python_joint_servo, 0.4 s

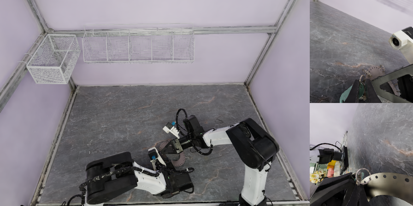R joints 30 112 50 9 -67 17, 248 14 70, -25 91 -32, 45 -19 -87, 2. L joints -76 109 49 -16 -73 -93, 231 39 76, 94 16 -31, 25 -92 31, 9. Camera -119 62 871, 64 -1 -77, -2 -100 0
right.servo_j([0.520, 1.956, 0.872, 0.157, -1.161, 0.294])
right.gripper.move(0.002)
left.servo_j([-1.318, 1.894, 0.862, -0.277, -1.271, -1.629])
left.gripper.move(0.009)

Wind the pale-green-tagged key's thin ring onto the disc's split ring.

right.servo_j([0.521, 1.956, 0.873, 0.157, -1.165, 0.293])
right.gripper.move(0.000)
left.servo_j([-1.340, 1.872, 0.865, -0.364, -1.284, -1.705])
